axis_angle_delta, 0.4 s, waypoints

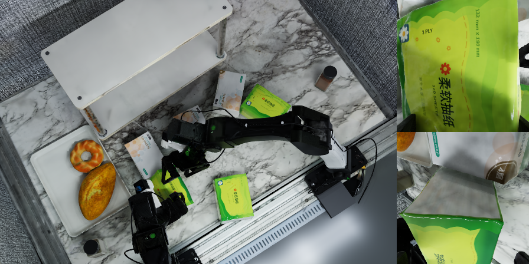R 229 139 104, -17 66 -73, -6 -75 -66, 90. L 175 195 79, 33 -49 -81, -8 -87 49, 84. Camera -46 227 1465, 25 -15 -96, -52 -85 0

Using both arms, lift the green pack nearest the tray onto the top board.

right position: 0.5 2.3 -2.0; rotation: 0.12 -0.86 -0.50 1.8; gripper: 5.0
left gripper: 8.3
